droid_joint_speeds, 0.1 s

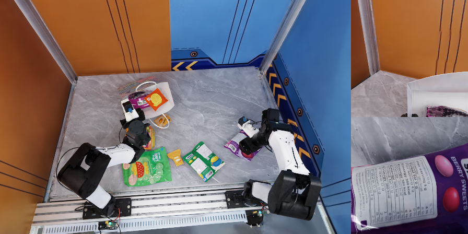R joints -15 70 46 -56 -10 -43, 220 -334 87, 21 12 -97, 48 -88 0, 81. L joints -36 94 35 64 -60 4, 385 207 217, 90 43 5, 43 -90 0, 3. Camera -125 19 954, 51 -3 -86, -7 -100 -1

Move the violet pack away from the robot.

[-0.03, 0.14, 0.08, 0.04, -0.02, -0.12, 0.13, 0.00, 0.00, 0.00, 0.00, 0.00, 0.00, 1.00]
